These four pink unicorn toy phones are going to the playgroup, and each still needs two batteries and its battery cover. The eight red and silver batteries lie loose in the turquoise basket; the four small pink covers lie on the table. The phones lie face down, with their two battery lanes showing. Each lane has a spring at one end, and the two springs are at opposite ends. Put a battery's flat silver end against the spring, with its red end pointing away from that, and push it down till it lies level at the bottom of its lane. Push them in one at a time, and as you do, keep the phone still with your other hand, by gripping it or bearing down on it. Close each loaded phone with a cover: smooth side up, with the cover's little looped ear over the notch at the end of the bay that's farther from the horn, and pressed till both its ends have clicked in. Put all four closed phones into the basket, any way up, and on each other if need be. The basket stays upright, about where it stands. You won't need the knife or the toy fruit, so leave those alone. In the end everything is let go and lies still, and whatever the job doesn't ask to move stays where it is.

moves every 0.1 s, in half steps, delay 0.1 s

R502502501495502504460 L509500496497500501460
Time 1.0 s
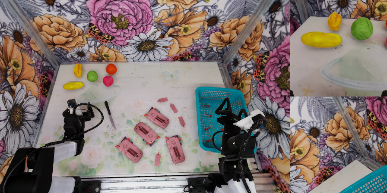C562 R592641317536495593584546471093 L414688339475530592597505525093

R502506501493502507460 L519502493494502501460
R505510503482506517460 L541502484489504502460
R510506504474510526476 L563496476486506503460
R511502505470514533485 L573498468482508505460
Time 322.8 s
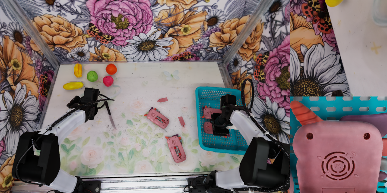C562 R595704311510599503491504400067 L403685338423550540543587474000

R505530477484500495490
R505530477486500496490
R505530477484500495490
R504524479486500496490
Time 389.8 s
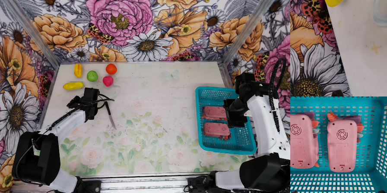C562 R596667311514599498491499400080 L403685338423550540543587474000

R495482492
R497482493
R498482496
R498486496
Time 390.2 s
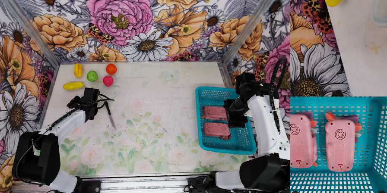C562 R596666310514599497491499400080 L403685338423550540543587474000

R497492498
R497496498
R498496499
R497496501
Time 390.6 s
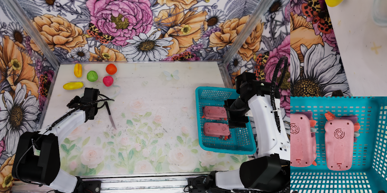C562 R596666310514599497492498400080 L403685338423550540543587474000

R497496501
hold
hold
hold
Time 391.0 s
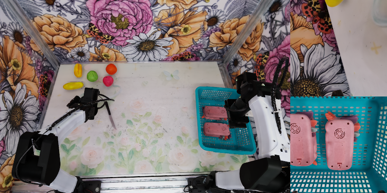C562 R596665310514599498492499400080 L403685338423550540543587474000

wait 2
L500500500500500500540
L500500500500500500540
L500500500500500500540
L500500500500500500540
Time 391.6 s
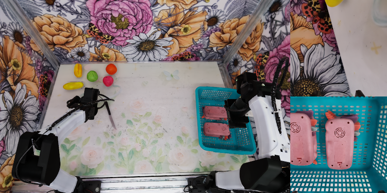C562 R596665310514599498492499400080 L403685338423550540543587474046

L500500500500500500534
L502500501500500500515
hold
hold
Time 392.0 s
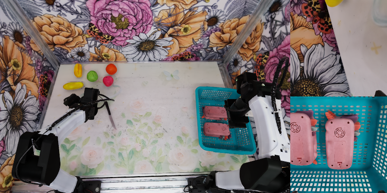C562 R596665310513599498492499400080 L403685338423550540543587474079

hold
hold
hold
hold
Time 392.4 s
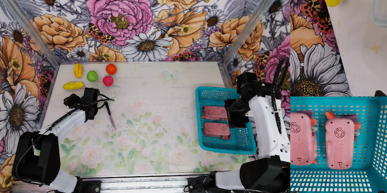C562 R596665310513599498492499400080 L403685338423550540543587474079

hold
hold
hold
hold
